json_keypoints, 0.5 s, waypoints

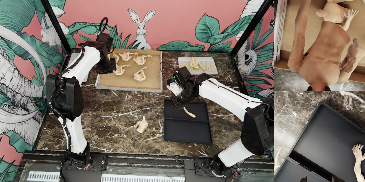R 273 -128 96, 11 16 -98, 50 -86 -8, 27. L 432 230 148, 30 -1 -95, 18 -98 7, 14. Camera -119 46 831, 54 3 -84, 5 -100 -1
{"right": {"points": [259.5, -147.0, 213.4, 260.7, -108.1, 97.5, 284.4, -148.5, 93.7]}, "left": {"points": [395.9, 231.2, 263.0, 434.8, 213.0, 149.6, 428.6, 246.8, 147.3]}}

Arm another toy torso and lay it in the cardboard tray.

{"right": {"points": [268.6, -143.7, 210.0, 263.5, -153.2, 88.2, 289.9, -190.9, 99.2]}, "left": {"points": [424.4, 254.4, 239.1, 443.3, 238.7, 121.2, 439.1, 258.2, 119.7]}}
